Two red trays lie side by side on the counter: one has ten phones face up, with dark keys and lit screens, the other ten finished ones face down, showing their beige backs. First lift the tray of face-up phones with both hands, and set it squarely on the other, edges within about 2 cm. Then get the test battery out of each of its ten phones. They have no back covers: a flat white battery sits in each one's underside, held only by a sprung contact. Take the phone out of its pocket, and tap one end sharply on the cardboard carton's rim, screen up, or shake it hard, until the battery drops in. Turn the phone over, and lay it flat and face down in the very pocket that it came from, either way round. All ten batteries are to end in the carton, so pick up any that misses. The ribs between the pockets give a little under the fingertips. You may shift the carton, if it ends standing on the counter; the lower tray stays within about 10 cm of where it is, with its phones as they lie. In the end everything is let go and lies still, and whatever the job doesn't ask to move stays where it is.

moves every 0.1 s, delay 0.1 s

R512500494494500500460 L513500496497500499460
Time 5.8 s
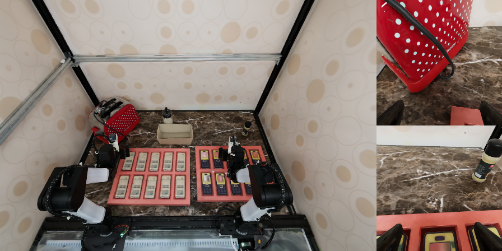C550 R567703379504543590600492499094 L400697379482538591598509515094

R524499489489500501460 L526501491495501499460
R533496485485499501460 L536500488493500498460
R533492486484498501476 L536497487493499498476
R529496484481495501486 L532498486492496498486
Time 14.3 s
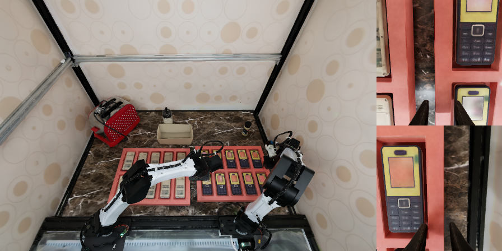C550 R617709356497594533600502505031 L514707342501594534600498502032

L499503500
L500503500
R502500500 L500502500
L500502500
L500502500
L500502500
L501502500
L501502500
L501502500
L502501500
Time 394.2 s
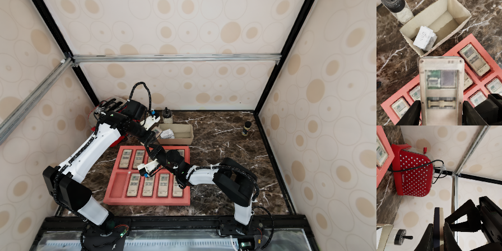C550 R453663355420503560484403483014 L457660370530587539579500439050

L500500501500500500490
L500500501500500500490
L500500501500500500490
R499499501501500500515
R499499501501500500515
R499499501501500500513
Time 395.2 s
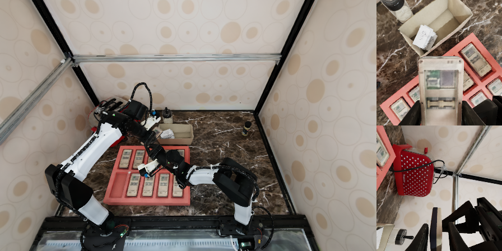C550 R453663355420504560483403484027 L457661371529588538579500439048

R521499484500500500528 L500496498
R531498481500501502515 L499498497
R536494481499501504500 L499498497
R532497492493502509500 L500498498
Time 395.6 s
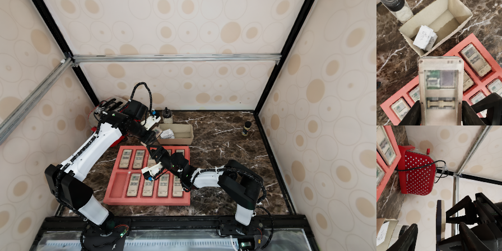C550 R459663350419504559483403483055 L457661371529588538579500439048

R529505503487503512500 L500498498
R528510512482503516500 L492505491500495500490
R530512516479503518500 L484512484499491500490
R530511515478502519500 L478519479499487500490
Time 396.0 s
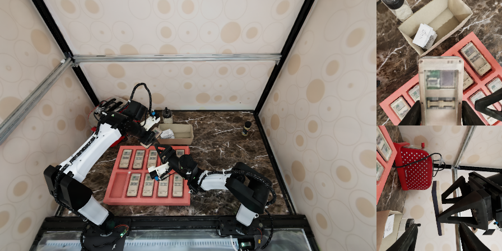C550 R468663352422501562493400493055 L456662369529588537580499440048

R529509513478501521500 L477520482500485500490
R527509514478500521500 L477520485500483500490
R526510515478500522500 L477521488501483500490
R518513518477500522500 L475521489501482500490
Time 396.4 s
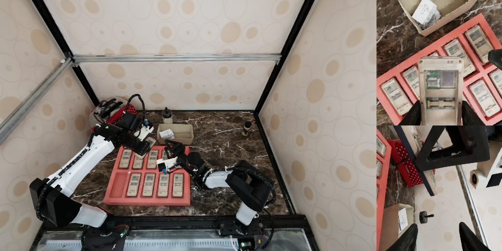C550 R477665360425498566512401511055 L449668359524590537586498449048

R511520520477499521500 L474522488501482500490
R505528523476499520500 L474521488501482500490
R501531528475499519500 L475521487501482500490
R500526530476500521500 L475522486500482501490
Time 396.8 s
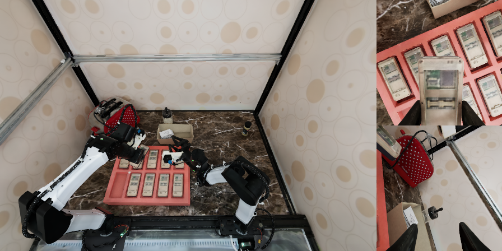C550 R483669368427497568532410529055 L441675352518591539593498463048

R500522531477501522500 L474522486500481501490
R501524530477501522500 L474523486500481501490
R501527530477501521500 L473524485500481501490
R502528531477501521500 L474523486499480502490
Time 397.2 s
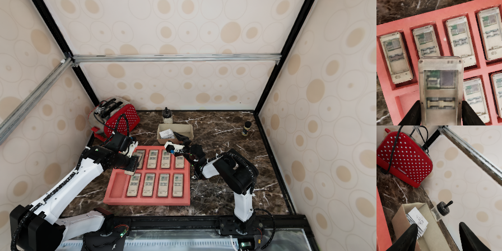C550 R484675379430496571549425544055 L433682344511591539598497478048

R502528531477501521500 L475521486499479502490
R501523520467499533500 L475521486499482502490
R501517509457498546500 L473523484500486502490
R499513501452496552500 L473522484500491502490
